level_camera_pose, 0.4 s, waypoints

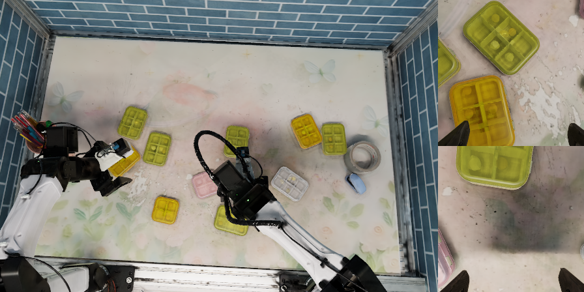R 70 896 99, 4 95 32, 100 -5 4, 81. L -276 870 143, 49 85 17, 49 -10 -87, 87. Camera 948, 0 97 23, 100 0 0
R517724275504595532600495504081 L431717286549585517549490413087

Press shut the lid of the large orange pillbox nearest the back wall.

R522715287494593535598499519082 L426718294538587531565499424088
